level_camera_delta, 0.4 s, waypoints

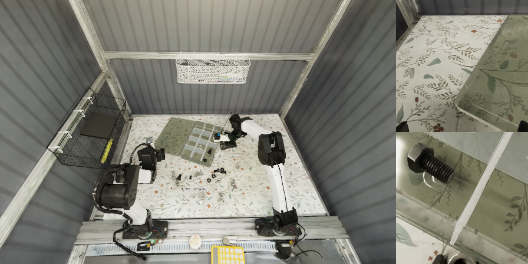R 158 863 588, -52 85 -8, -14 1 99, 30. L -265 797 523, -20 42 89, 98 9 18, 94. Camera 877, 0 77 64, 100 0 0

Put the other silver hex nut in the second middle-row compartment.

R504497501500500500485 L500500500500500500500
